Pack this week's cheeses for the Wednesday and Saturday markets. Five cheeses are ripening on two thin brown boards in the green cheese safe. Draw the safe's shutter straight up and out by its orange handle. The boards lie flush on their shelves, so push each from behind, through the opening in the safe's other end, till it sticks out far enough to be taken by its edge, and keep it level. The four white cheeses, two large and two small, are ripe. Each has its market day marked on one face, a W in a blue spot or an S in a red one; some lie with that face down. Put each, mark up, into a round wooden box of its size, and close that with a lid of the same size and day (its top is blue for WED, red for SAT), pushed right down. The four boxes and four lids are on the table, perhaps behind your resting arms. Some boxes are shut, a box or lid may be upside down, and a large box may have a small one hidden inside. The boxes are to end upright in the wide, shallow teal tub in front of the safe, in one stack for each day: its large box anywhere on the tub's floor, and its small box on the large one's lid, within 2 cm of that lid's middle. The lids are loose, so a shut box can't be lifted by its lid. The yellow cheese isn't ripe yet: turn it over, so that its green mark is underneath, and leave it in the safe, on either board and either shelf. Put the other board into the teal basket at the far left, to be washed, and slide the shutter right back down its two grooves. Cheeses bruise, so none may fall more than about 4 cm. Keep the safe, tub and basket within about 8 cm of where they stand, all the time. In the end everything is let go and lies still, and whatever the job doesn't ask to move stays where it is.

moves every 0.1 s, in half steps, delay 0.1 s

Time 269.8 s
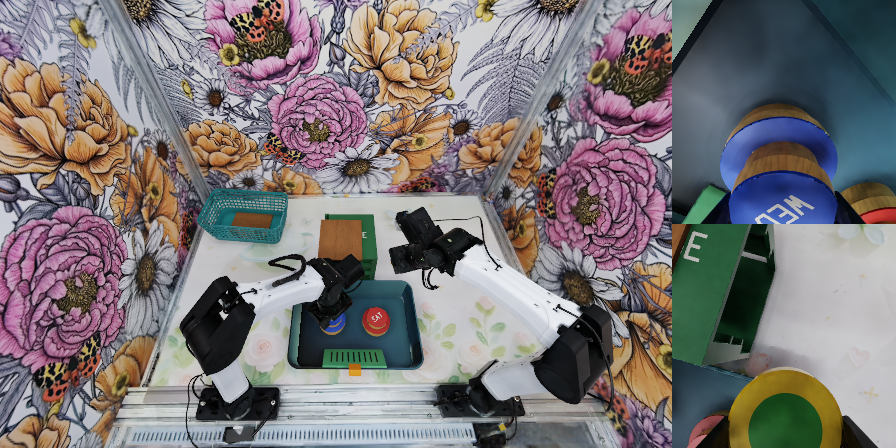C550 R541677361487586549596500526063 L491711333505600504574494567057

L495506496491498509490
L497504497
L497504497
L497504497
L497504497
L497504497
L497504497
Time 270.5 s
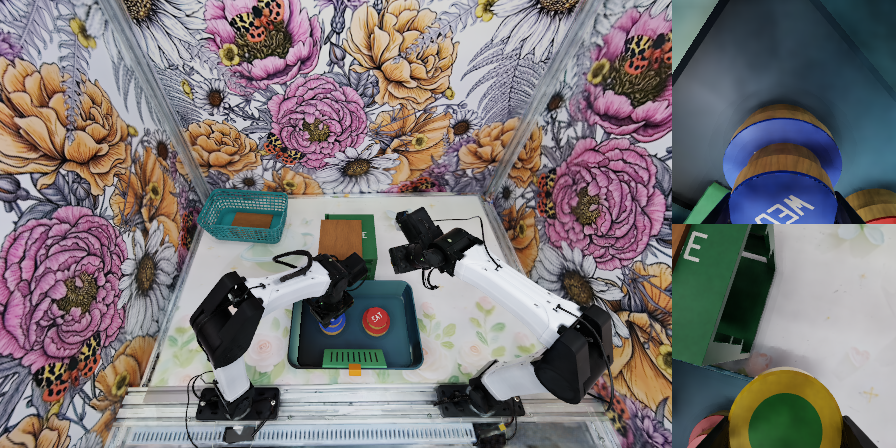C550 R541677361487586549596500526063 L491711333501600500574499567057

L497504497
L497504497
L497504497
L497504497
L497504497
L497504497499500502526
L499504497499500502526
L499500497500500500517
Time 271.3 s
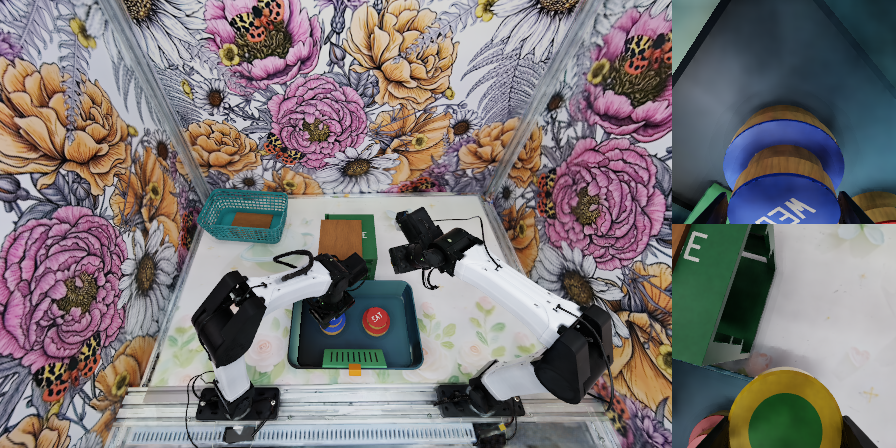C550 R541677361487586549596500526063 L491712333499600499574501567073

L502490501
L503486503
L503486503
L505486504
L503488503
L503490503
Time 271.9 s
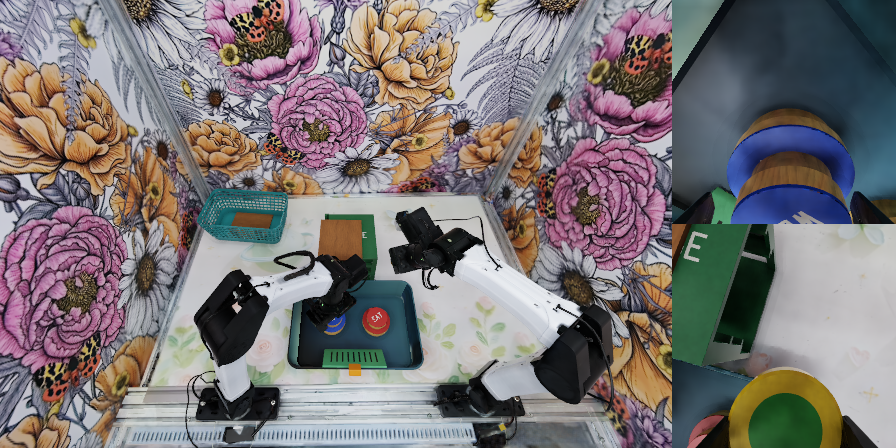C550 R541677361487586549596500526063 L490713333499600498574502568081

L504494502
L502484501
L502472501
R495494498499502513490 L502450501
R489490495496506523490 L504432502
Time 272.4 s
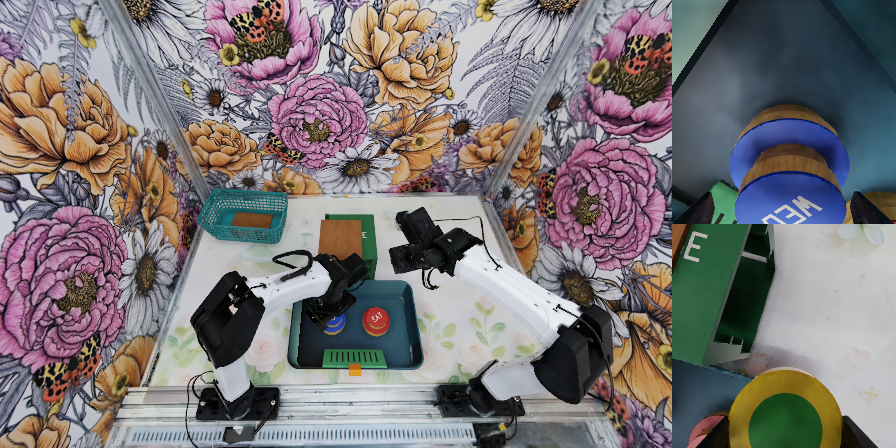C550 R541677361487586549596500526063 L490710333500600499574501568081

R478482490492508536490 L500416500502502501500
R473474488492510547490 L496410494502502501500
R467466485491512553490 L491424491514508502500
R464462482491512558490 L488442488528512502500
R461466480489510559490 L485456489539516500500
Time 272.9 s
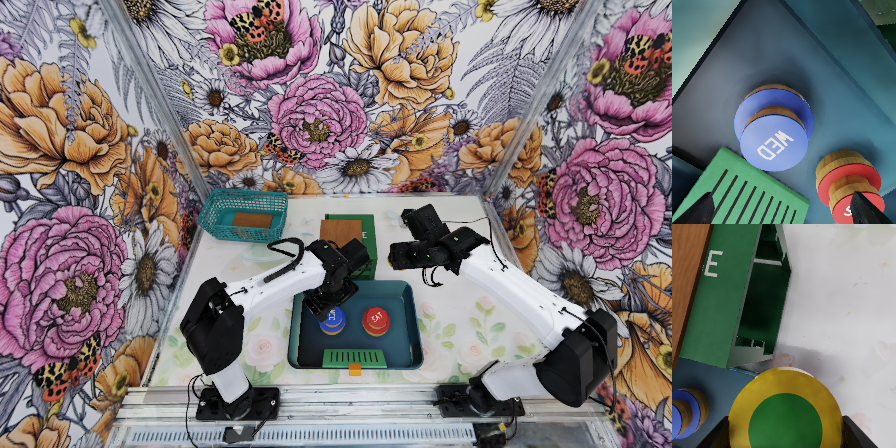C550 R538675361474585546596519519063 L492695334504600505575494566081

R460470477485508557490 L487466494547516499500
R460472477483506556490 L494468508552516497500
R458470477482504558490 L501464516557514495500
R459468475482502558490 L506462520558516493507
R458464477482502558490 L505458522561516492507
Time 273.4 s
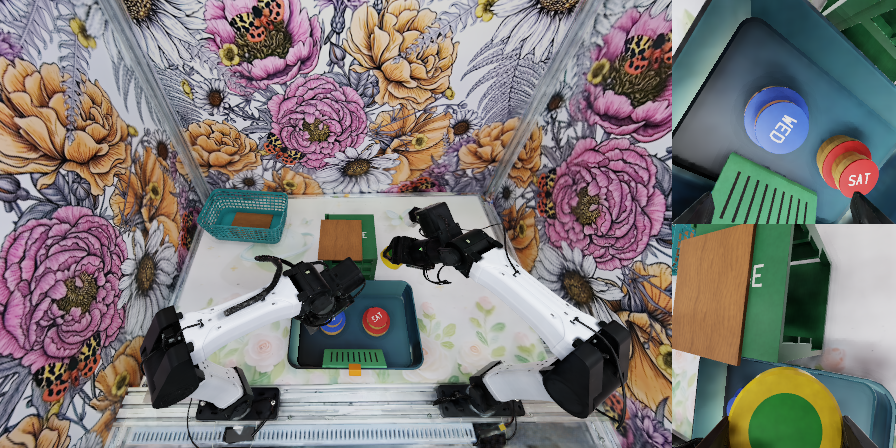C550 R533670358453577542587549508063 L489688328508595530581476554083

R456460476482500560490 L506456525561516492500
R454458475480498559490 L509454524562514493500
R455458473480494559490 L512450523562514493500
R453458472478492558490 L512448523563514491500
R454460470478490558490 L510444522561514491500
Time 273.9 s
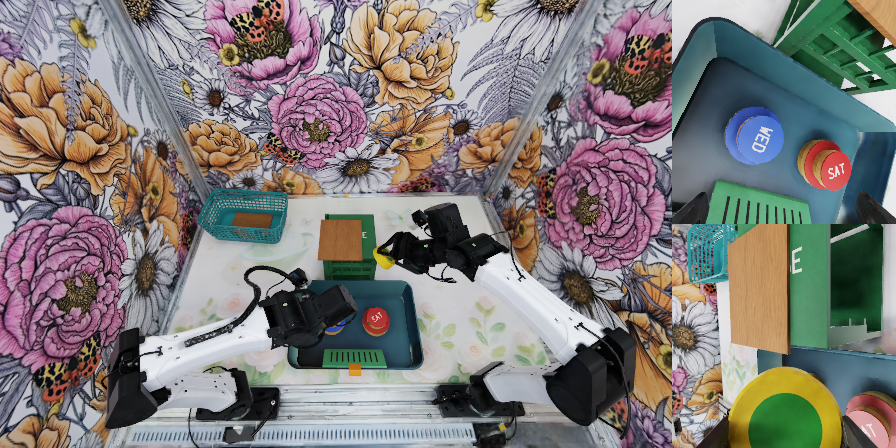C550 R527666356432565535568573495063 L488682327518580557585458532088

R452458470478488558490 L508442521562514489500
R453456468477486555490 L511438518564514490500
R453454468477484555490 L512438517564514490500
R453454468476480553490 L513434515564512490500
R452460465474476552490 L513430515563512487500
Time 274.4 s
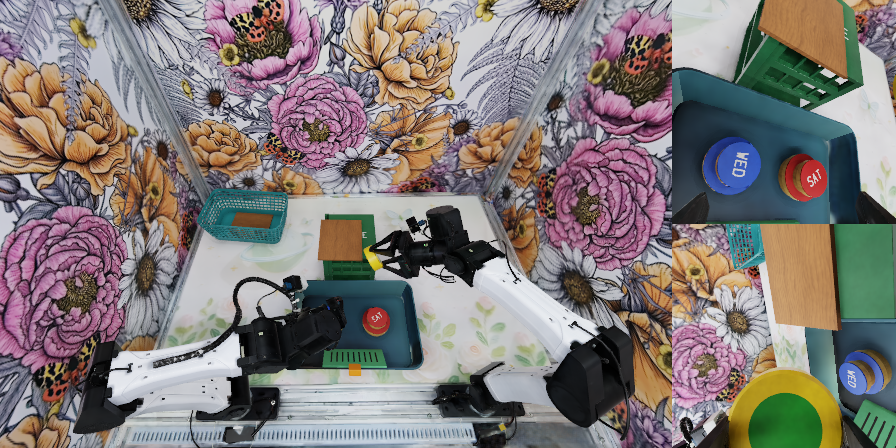C550 R519663353415547524544588482063 L487676327531557576584447505088

R452464465471474549490 L512426512563512487500
R450474464470470546490 L511424509562512484500
R449480462468466541490 L512420508562512484500
R449480457467462538490 L512418503562512484500
R449480453468460536490 L511416500562514484500
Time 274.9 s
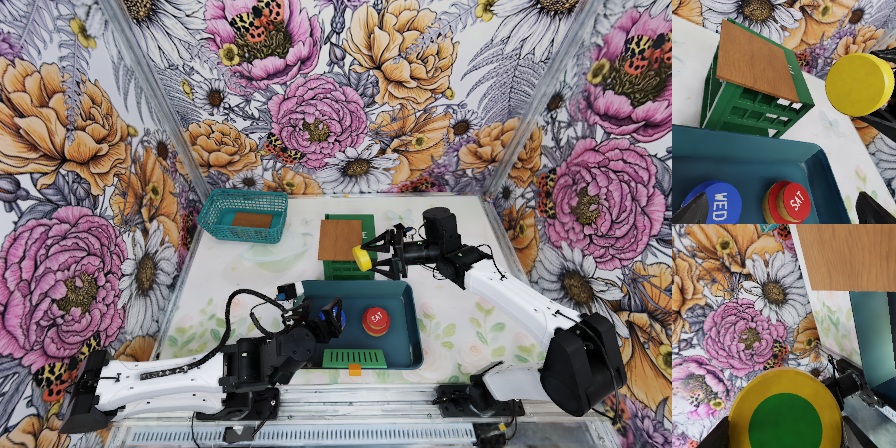C550 R511659350404528508524591467063 L488670327543527586581446477088

R453482453470458532490 L510414498558514483500
R468484459478466523490 L507422499545510483500
R475482462483468519490 L509428495538510484500
R480484462486470516490 L508438497531508485500
R479488464487470514490 L505450498525508487500
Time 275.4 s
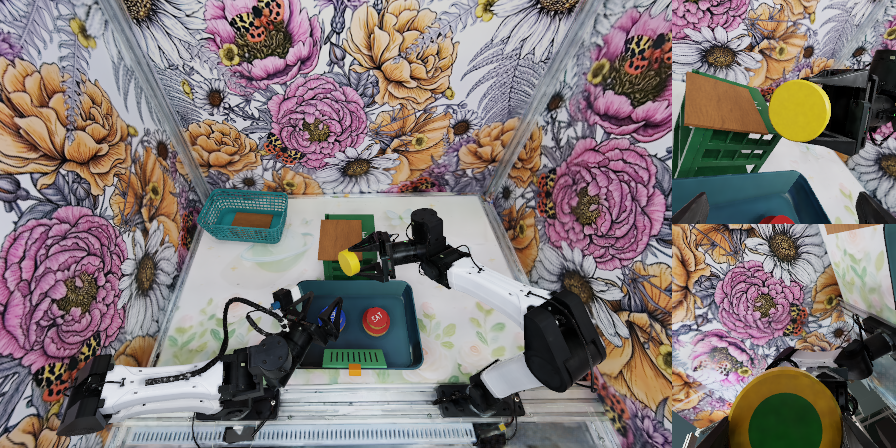C550 R503658346402514489517587453063 L488662326550502586576451457088

R481490465488472512490 L503456497523508488500
R489488471493478510490 L504462495518506489500
R491486472496478509490 L504468495513506491500
R491488472495478506490 L505472498510504492500
R486492472493476506490 L505476498508504493500
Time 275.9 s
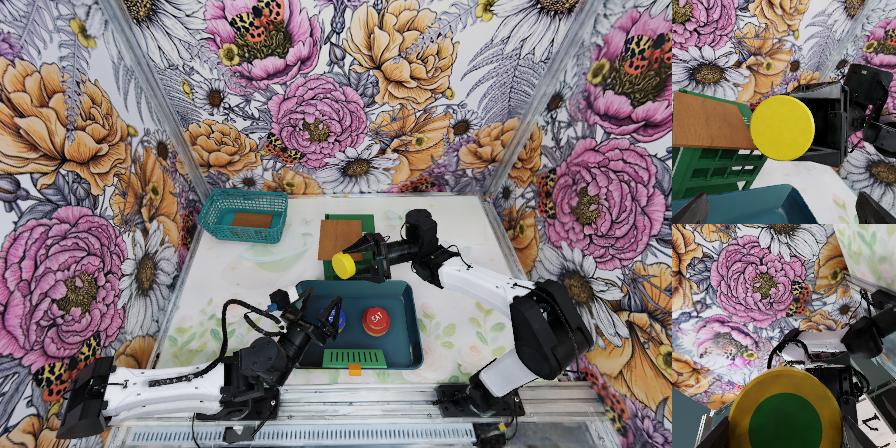C550 R500658344403508479518583447063 L488659326552494585574453451088

R487492475495478506490 L503480499507502494500
R494488480501482507490 L503482499507502494500
R499486482504486506490 L503484499504502495500
R501486483506490507490 L503488499
R500488485506490505490 L503494499
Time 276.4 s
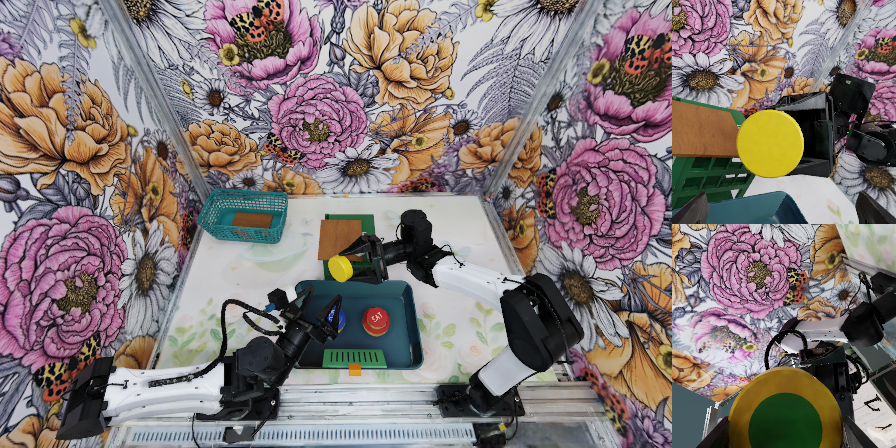C550 R498658342404506472521580444063 L488656326553490584572452449088

R500492485505492504490 L500496500
R499496487503492503490
R500496489504494502490
R501500494
hold
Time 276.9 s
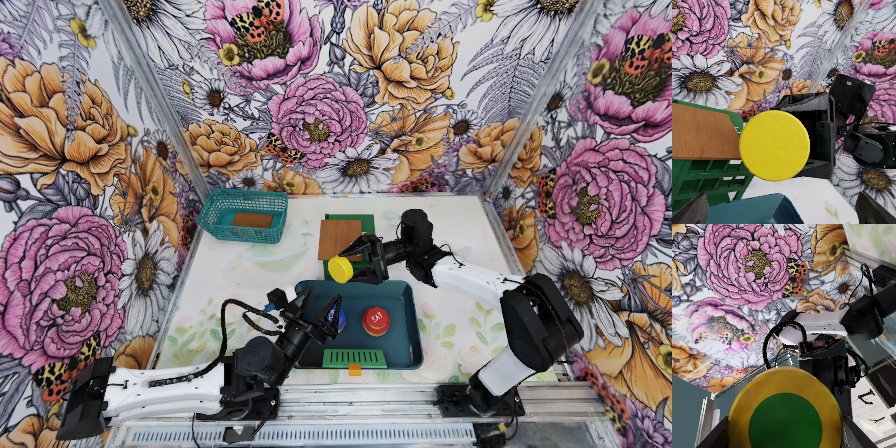C550 R498656340405504468521582447063 L489655326553489584571452448088

hold
hold
hold
hold
hold
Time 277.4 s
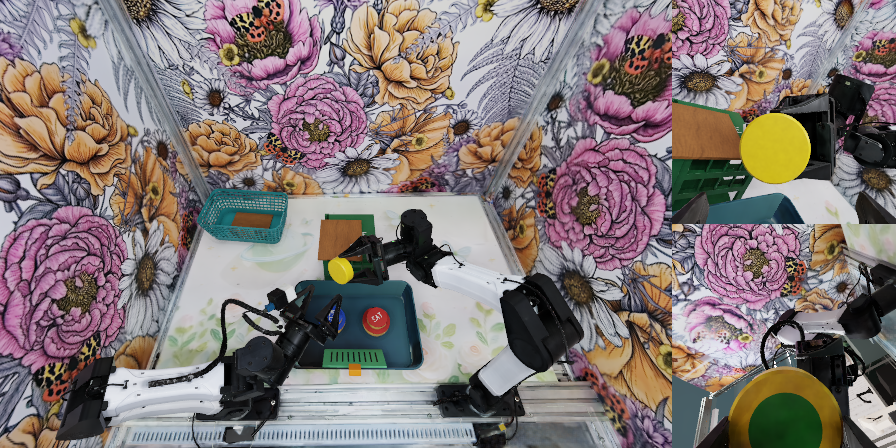C550 R499657340405504468522582447063 L489656326553489584571452448088

hold
hold
hold
hold
L512500521
L520502538502500496500
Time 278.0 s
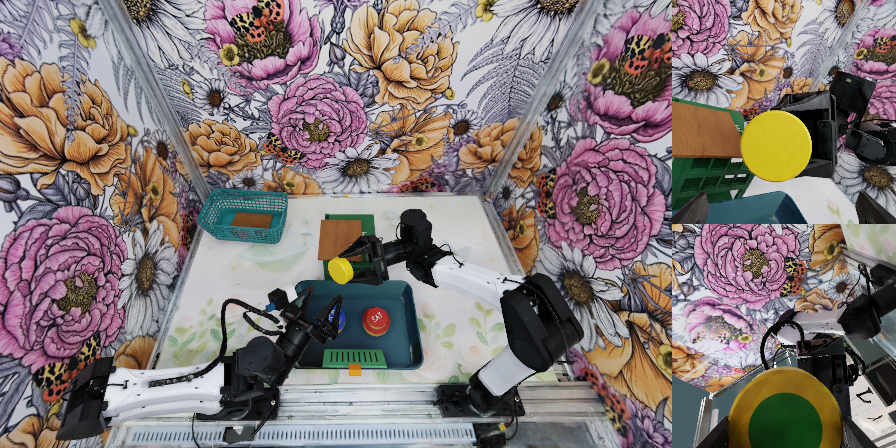C550 R498657340405504468522582447063 L489656326553490584572453449088

L522500539
L526492529501506492500
L524476520504508486500
L520468520506508483500
L518474515505506485500
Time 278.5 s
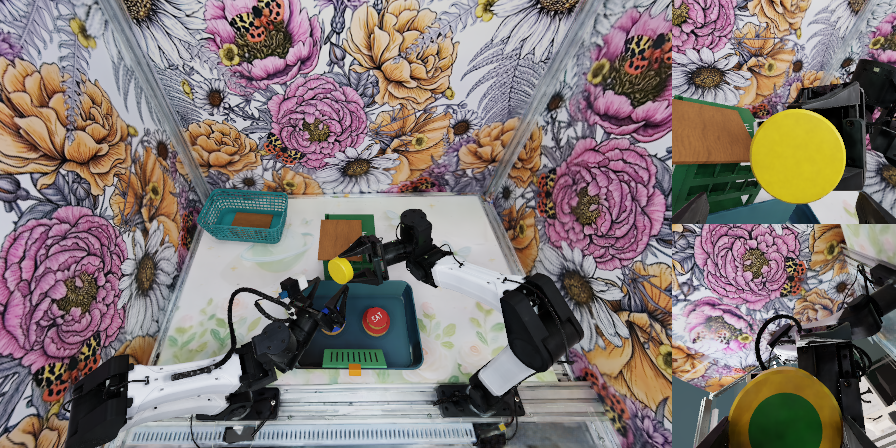C550 R498657340405504468522582447063 L492660334552493585575456451088

L515478511503506488500
L514474508505504489500
L512474512505504489500
L512478512504502491500
L512482512502502490500
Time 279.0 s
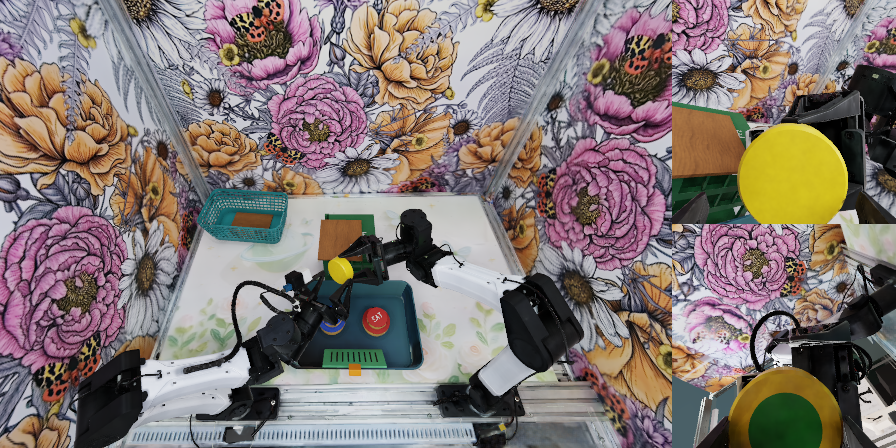C550 R498657340405504468522582447063 L495659338553492584573455449088

L509480509502502490500
L505482504502502490500
L502482501504502491500
L501484498503502493500
L500484500503500493500
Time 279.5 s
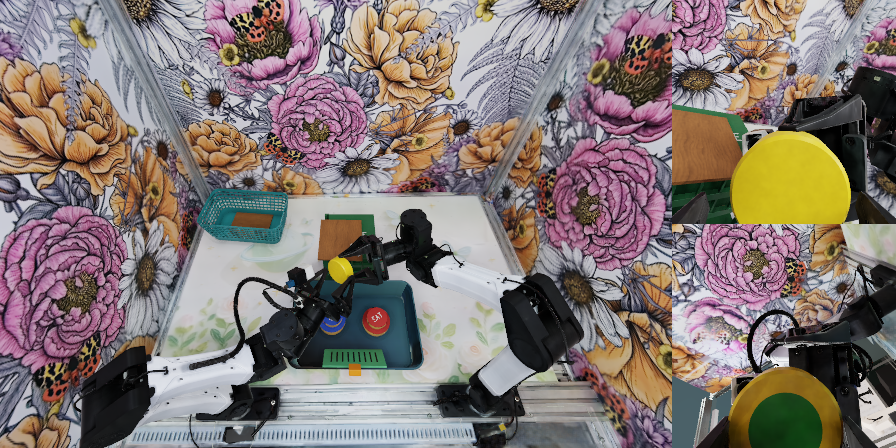C550 R498657340405505468522582447063 L496658339554491584573454449088

L500486500503500493500
L500488500502500495500
L500492500
L500494500
hold
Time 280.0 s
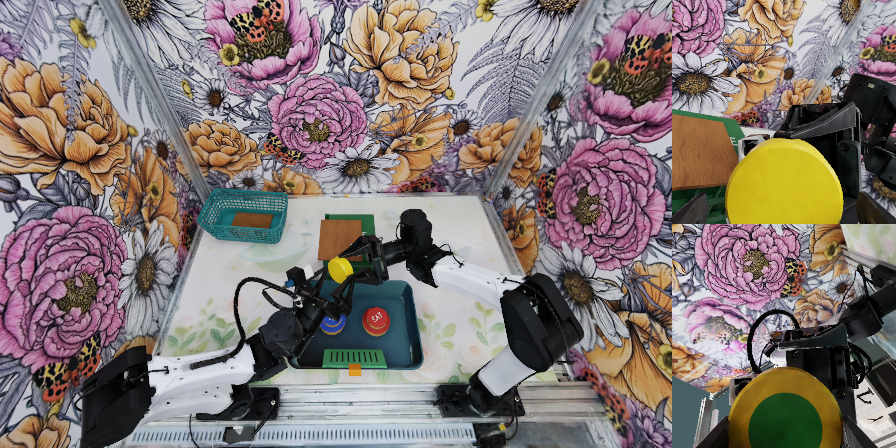C550 R498657340405505468522582447063 L496657339554489584571453448088

hold
hold
hold
L498500499
L497498501
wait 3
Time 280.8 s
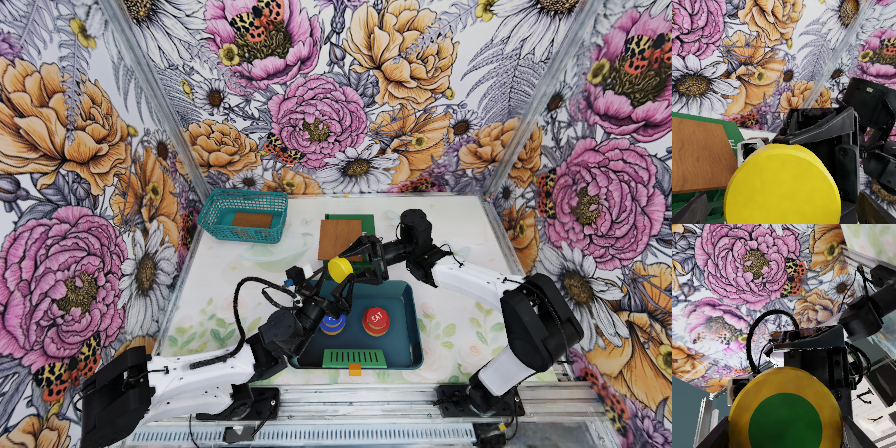C550 R498657340405505468522582447063 L496656339553488584571453448088

hold
L498502499499500502467
L500502500497500501467
L500502500498500499483
L501502498500500500492
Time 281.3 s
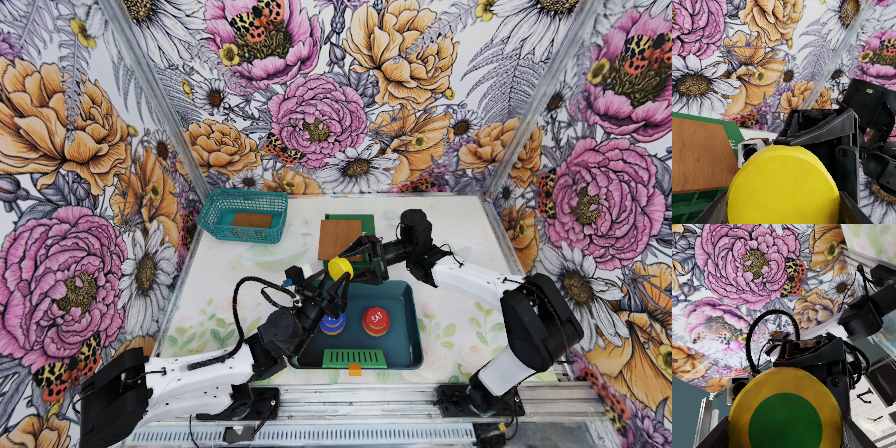C550 R498657340405504468522582447063 L496656339553489584571452448063

L501502498500500500492
L501502498500500500492
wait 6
R500500500502500501520
R500500500500500500520
R500500500500500500514
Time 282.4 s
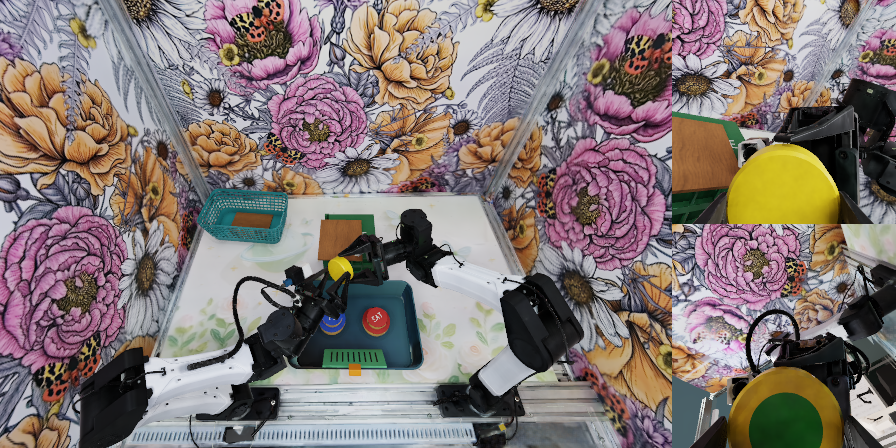C550 R498657340405504468522582447068 L496656339553489584571452448063

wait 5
R514502504 L491496491
R523502508 L485494484
R527500508 L481492483
R528500506 L481490485
R527498503 L483496488
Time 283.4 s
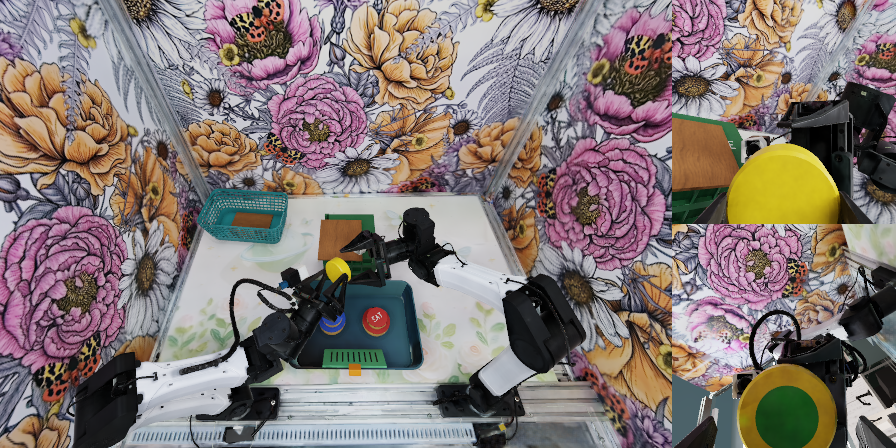C550 R500656341405504469521583448082 L494654337553487584570451448063

R523496502 L487502490498500505490
R523496502 L488502488498500505490
R523496502 L488502488499500508490
R523498502 L488502488499500506490
R520498500 L492504494499498506490
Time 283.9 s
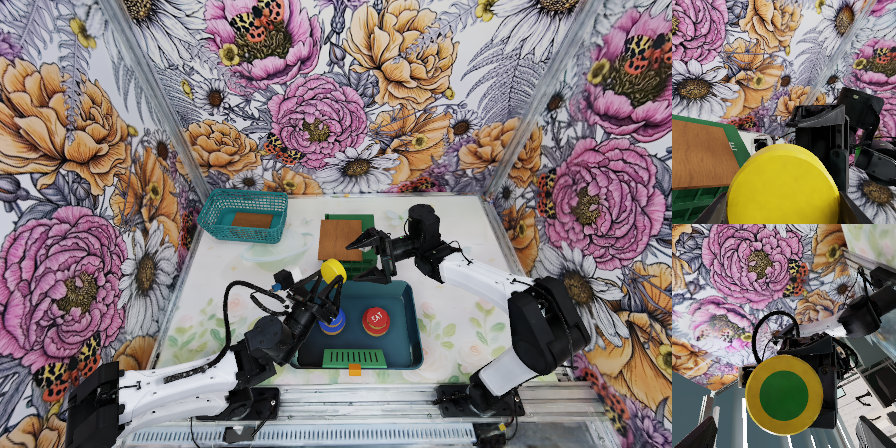C550 R504655343405505469521583448082 L491652335553487584569450448063

R514500498 L496508498499498506490
R511502496 L498510499499500508490
R508502497 L498508499499500506490
R508500497 L498506499
R508500497
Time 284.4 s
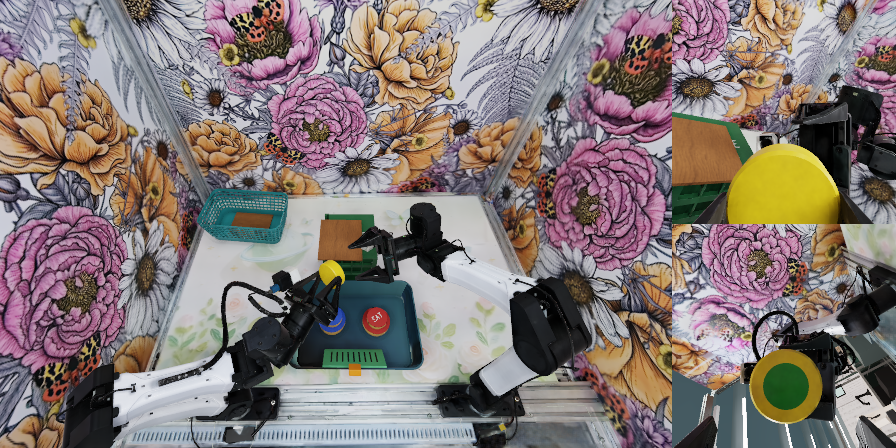C550 R505655343405505469521583448082 L491652334553488584570451449063

R507500499
R503500497
R501500498
hold
hold
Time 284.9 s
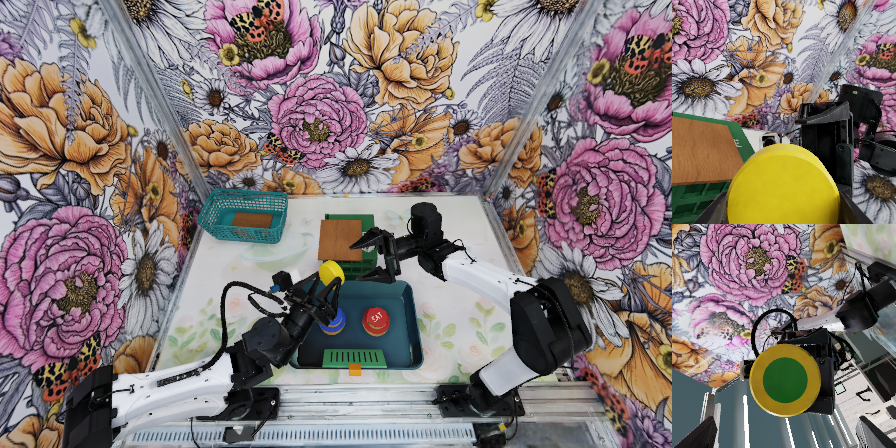C550 R506655342405504468522582447082 L490653334553489584571452448063

hold
R487486525503504499500
R472472547504506500500
R485482552512516492500
R503516547512526483500
R529554528512532473500 L504504515492500507490
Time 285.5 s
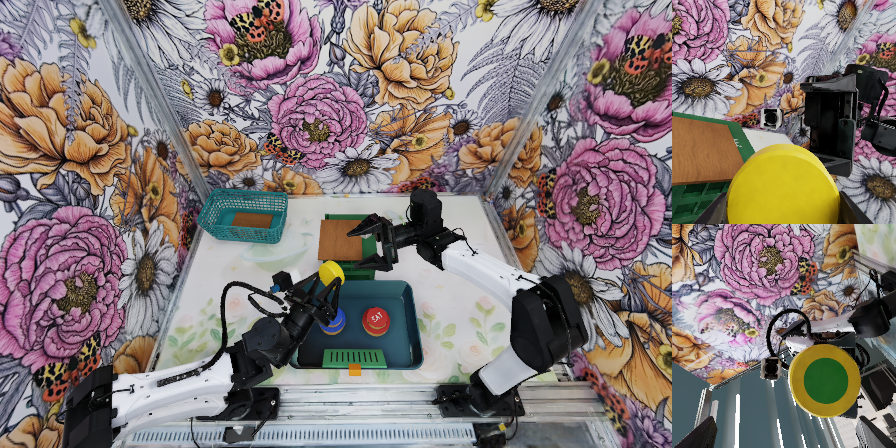C550 R504647346405504469519586453082 L490653334553489584571452448063

R549568513515532467500 L505510528484500517490
R561564501524526462500 L507514547473498525490
R564560494528518458500 L512514556464500530490
R566562490528510453500 L516526558458502534490
R568570485522502451500 L516542556454502538490
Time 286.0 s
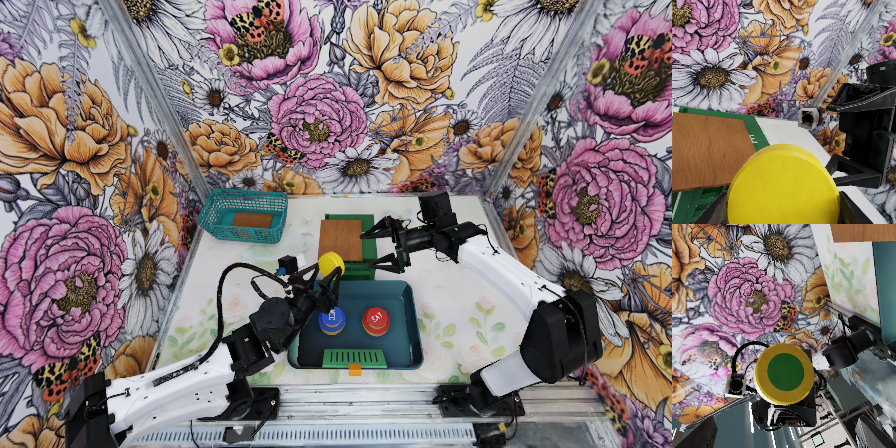C550 R513653350404524488527589463082 L491653342552504585578457455063

R571574479519492449500 L514548550454502538490
R572572476514484449500 L513546550454502538490
R571576475510474450500 L507542552455500537490
R571582473504468452500 L505536553455500537490
R564576470497466459500 L503534552455498537490
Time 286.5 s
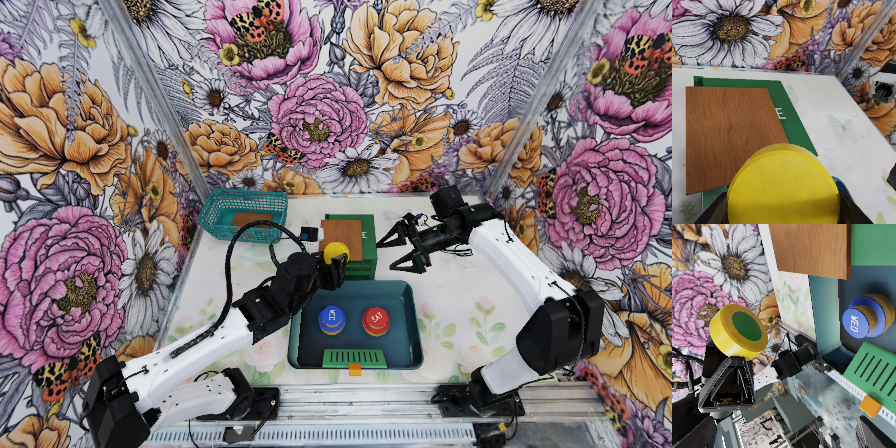C550 R525659349413549491549585480082 L494660354546539579588467465063

R557564467493468466500 L502534549456498539490
R538546469491476476500 L500536548458498540490
R524534471490484482500 L496538548457498542490
R514526478490490489500 L492540547457498542490
R508524486489494491500 L489540548456498544490
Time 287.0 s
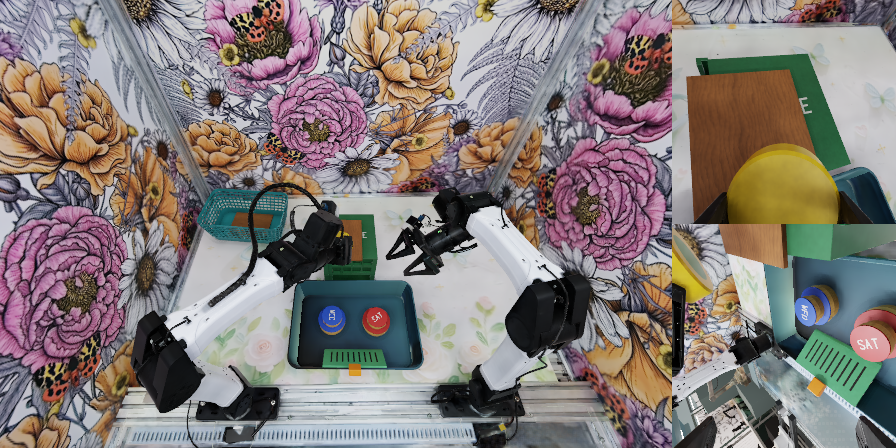C550 R533665347423561482563577491082 L497664366534567566594479473063

R507522490488496492500 L486540544456498544490
R506522492488498492500 L483540538459498543490
R505520494489500495500 L478536519466498535490
R502514495493500497500 L475542502474498528490
R502508496 L474542495478498523490
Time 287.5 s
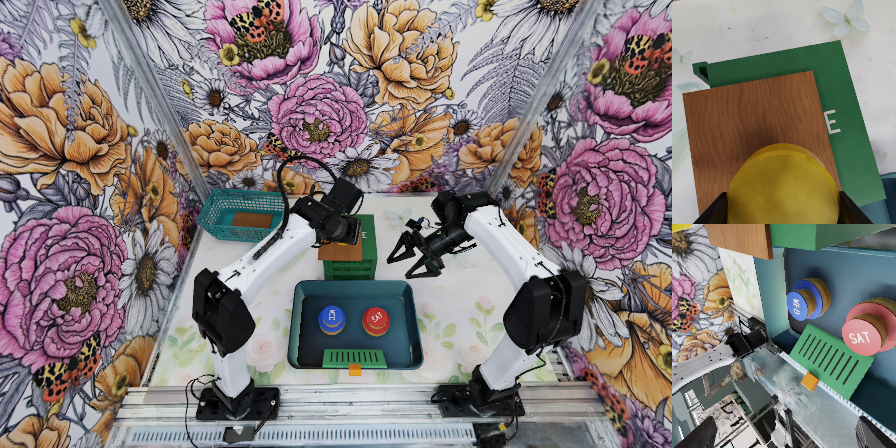C550 R533667346425562479565575491082 L499669377518585549597493476063

R502506496 L479538502485498518490
R501506498 L485530509489496515490
R501504498 L485526509493496510490
L488522508497496507490
L486524507499496506490
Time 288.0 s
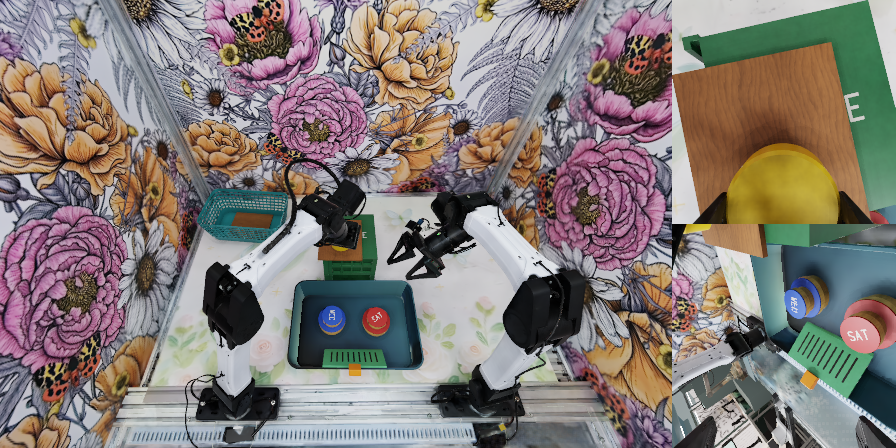C550 R534668345425562478565575489082 L497674376513590542597498475063

L489528506498496505490
L488526508499496506490
L491512511501496503490
L491508511503496503490
L490506508503496503490
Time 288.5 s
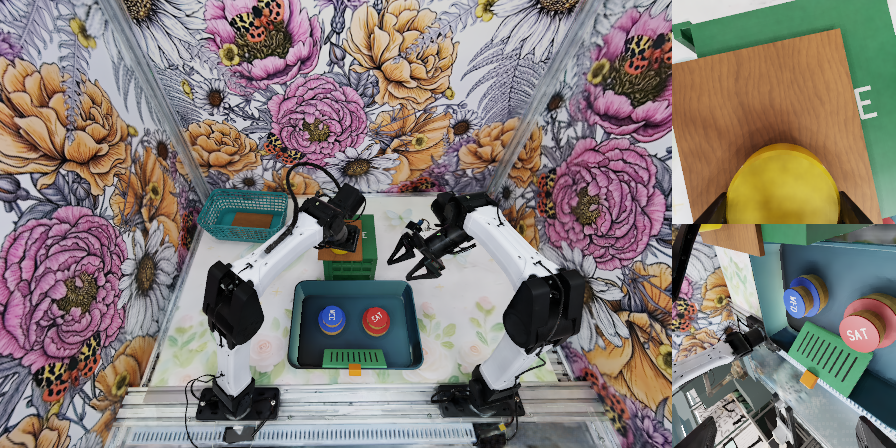C550 R534668345425562477566575489082 L497677376512590541597499475063

L490506508500496504490
L488506508500496504490
L488506508500494504490
L489506506500496504490
L491506505500496504490
L494506504
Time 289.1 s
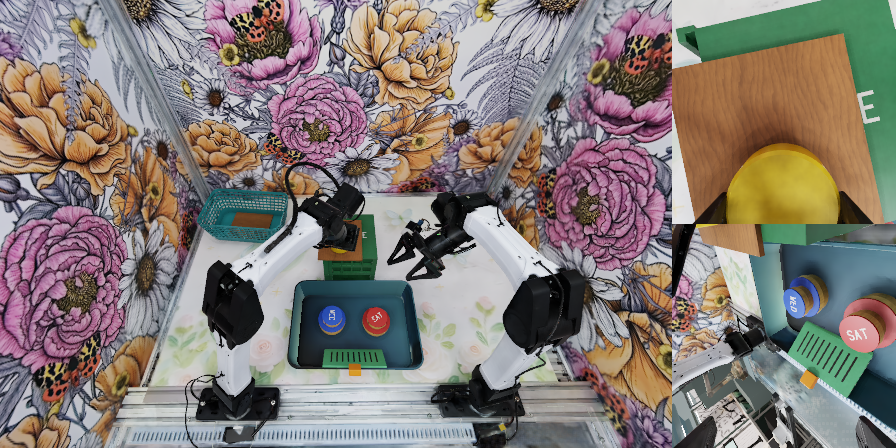C550 R534668345425562477566575489082 L496677376512590542597499476063

L495506502
L497506501
L498506499
L498504499
L498504499
L498504499
L498504499
L498504499
L498504499
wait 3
L500504500499500502518
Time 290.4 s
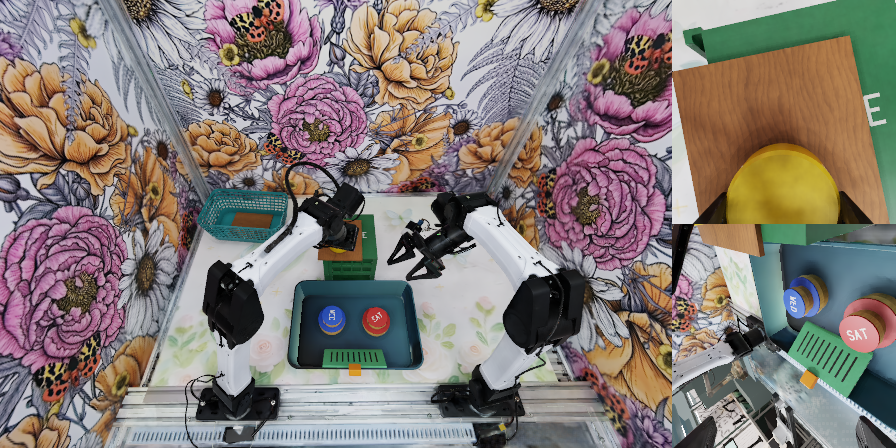C550 R534668345425562477566575489082 L496677377510590542597500477063

L500504500499500502518
L500502500500500500512
L502490496
L503486497
L503486497
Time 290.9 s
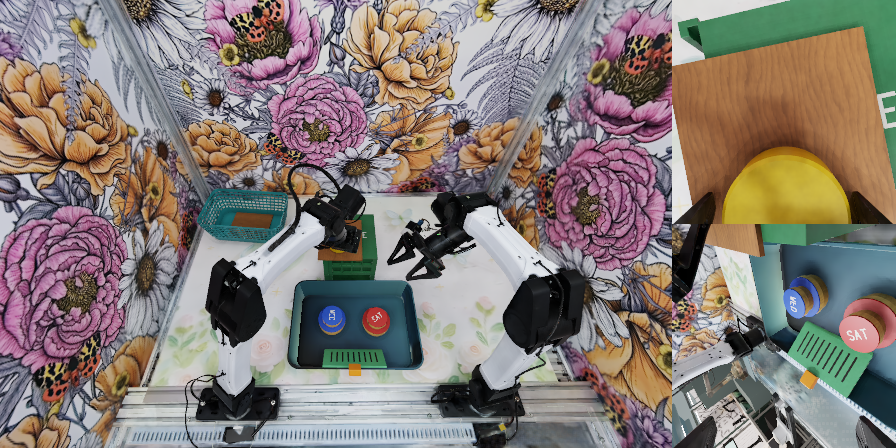C550 R534668345425562477566575489082 L495680377508591541597502477080

L503486499
L503486499
L503472499
L503458499
L499438497501498492500
L493426497500496489500
L477444492497490479500
L461466489495484467500
L454480486493480457500
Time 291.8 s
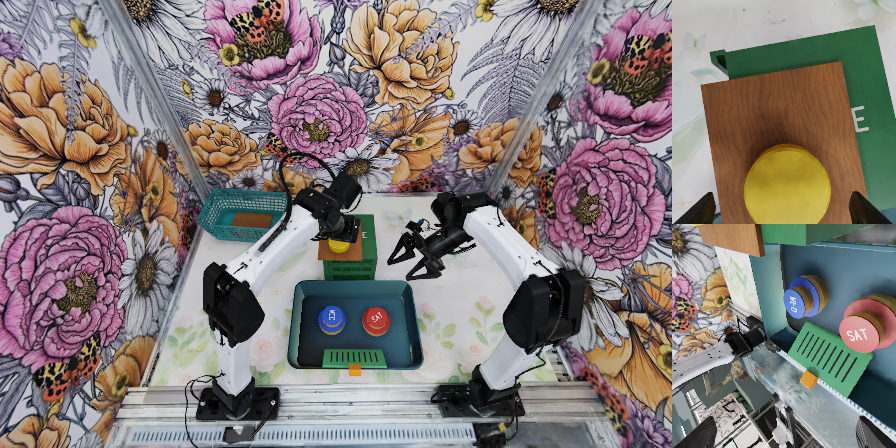C550 R534668345425562477566575489082 L494670378513589544598496481080

L458482490496478450500
L471478500502480446488
L477478503506482443488
L480476506507484442481
L479474508509486441486
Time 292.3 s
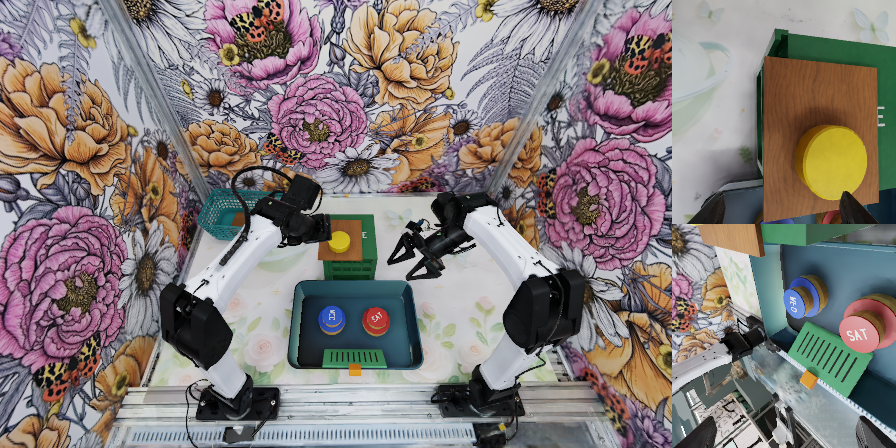C550 R534668345425562477566575489082 L480668375528585544595470499065

L482478511512488440480
L487484509515488439487
L499486513517492439493
L510482516519492438500
L518478519520496437500
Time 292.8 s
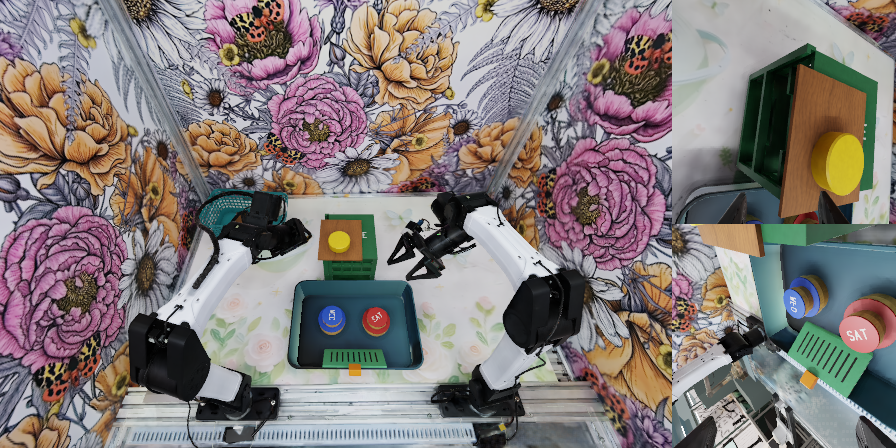C550 R534668345425562477566575489082 L471670373546572552580441511042

L518476519522498437500
L516476518522500437500
L517474516523502436500
L518474515523506436500
L516472514524510436500
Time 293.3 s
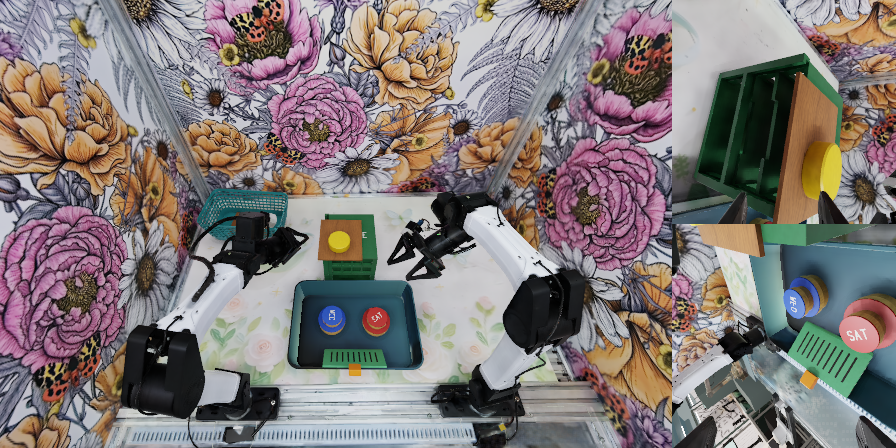C550 R534668345425562477566575489082 L470675374563551559554417514042

L517472512524514436500
L517478512524518438500
L516478509520518456500
L515478505519520463500
L513470501522522466500
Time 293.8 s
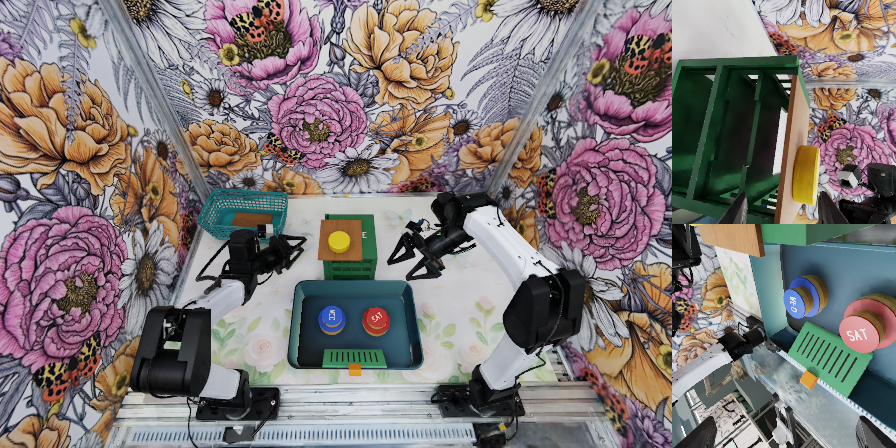C550 R534668345425562477566575489082 L470679376576525560523403510042

L510486498519522469500
L507496494514520474500
L509492491514520478500
L509490491515522481500
L506496492515522482500
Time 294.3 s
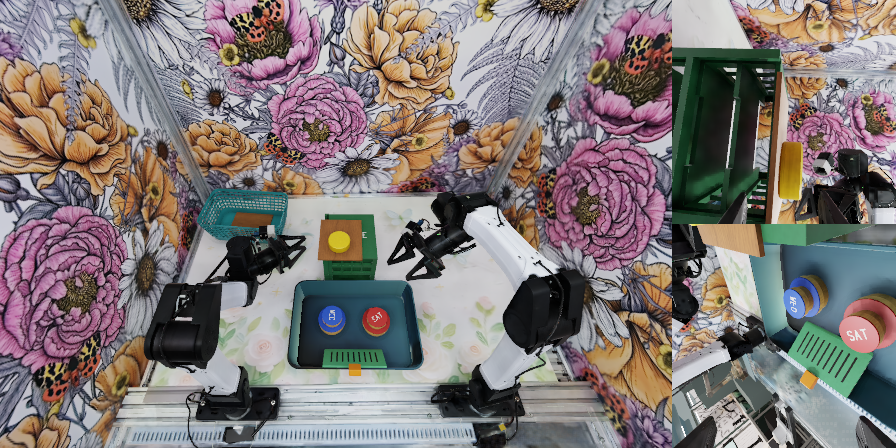C550 R534668345425562477566575489082 L471679377583508555506400505042

L504498491513518486500
L505494489510514492500
L508488488511512496500
L507492490510508498500
L503500493506506501500
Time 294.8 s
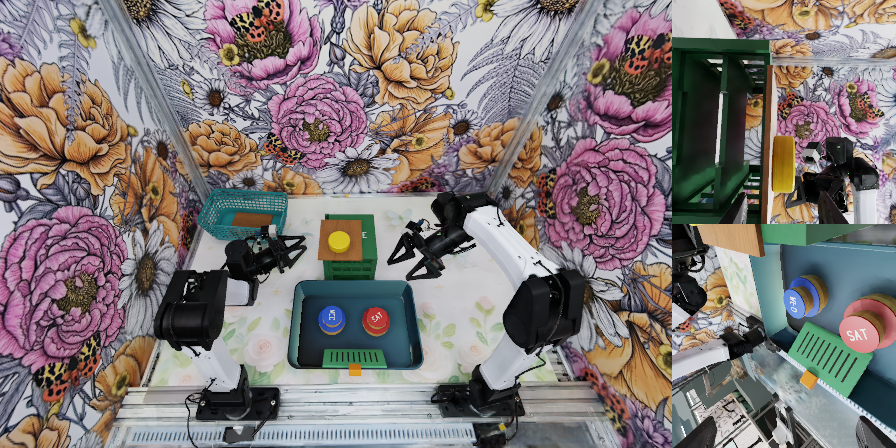C550 R534668345425562477566575489082 L471679376586500550499400502042

L502504495506506501500
L502508495
L502508496
hold
hold
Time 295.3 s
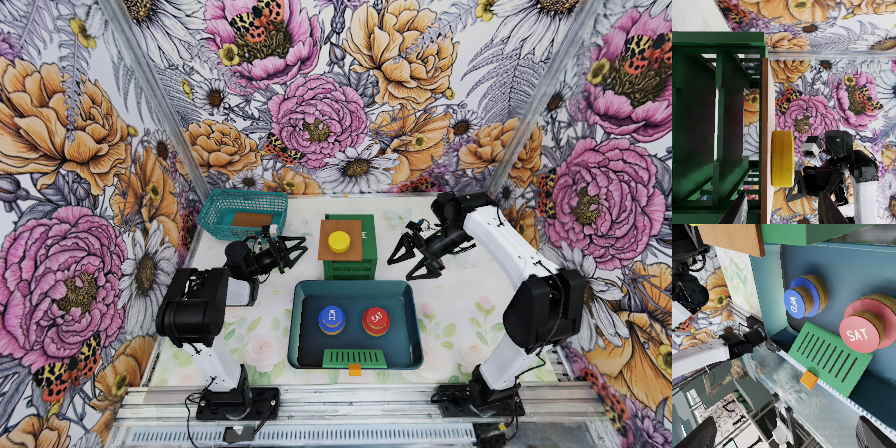C550 R534668345425562477565575489082 L472679376588499548499400499042

hold
hold
hold
L514514508
L526524514499502502500
L539526520
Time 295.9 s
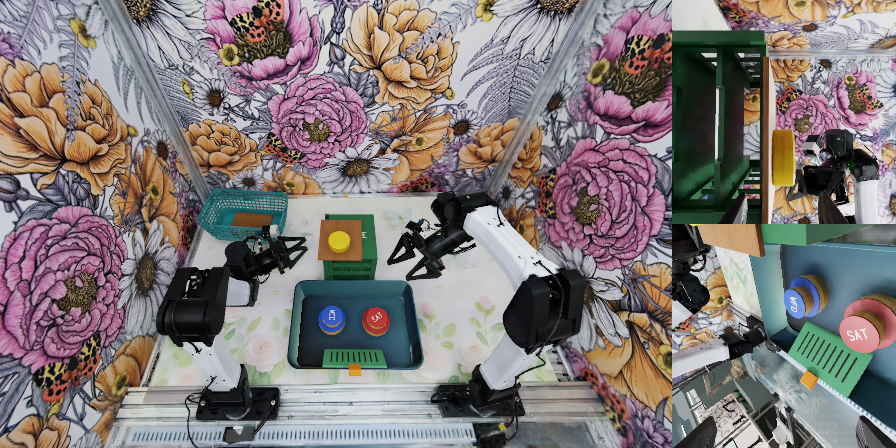C550 R534668345425562477565575489082 L472679375588499547499400499042

L545514522
L533496524509500500500
L526486525511498500500
L523482526509496500500
L527480523506496501500
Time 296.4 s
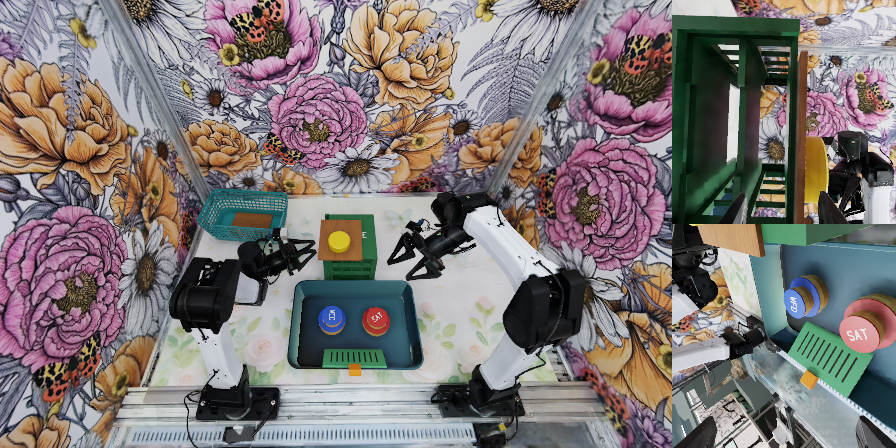C550 R534668345425562477565575489082 L478685378589501545500400502042

L522484519506496501500
L518490519
L518492519
L520492520
L522492519
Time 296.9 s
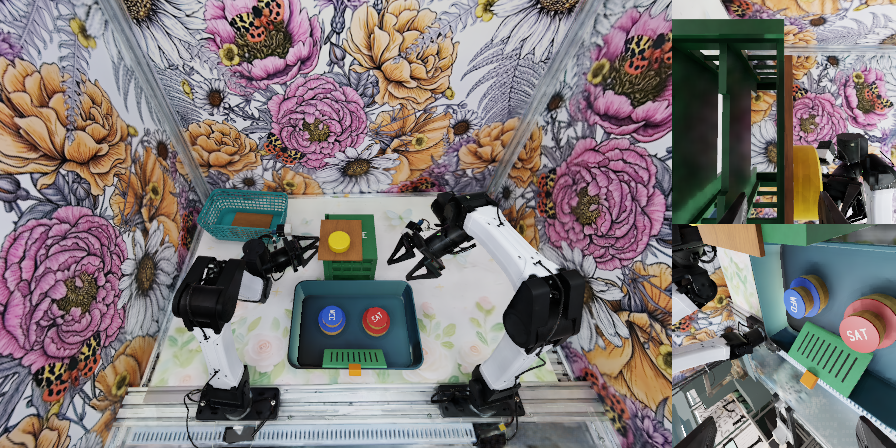C550 R534668345425562477565575489082 L481683379589499546500400499042

L520496520
L514498517
L511498514
L508498510
L508498510
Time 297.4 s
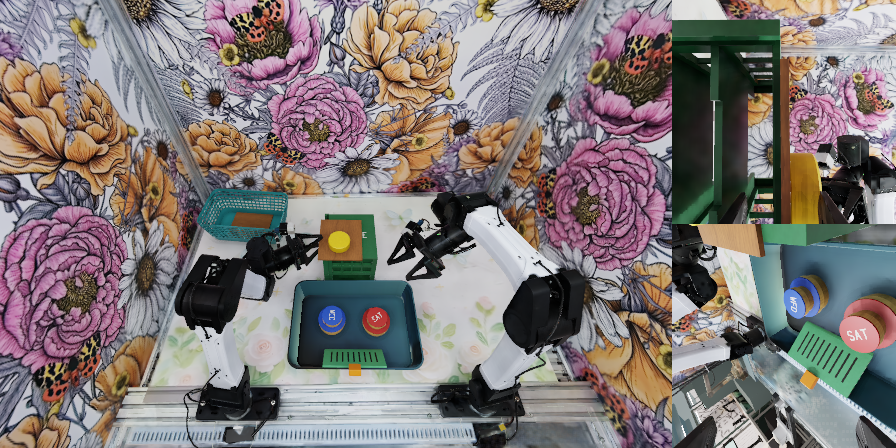C550 R534668345425562477565575489082 L483683381589499546500400499042

L508496510
L508496510
L506498507
L502500505
hold
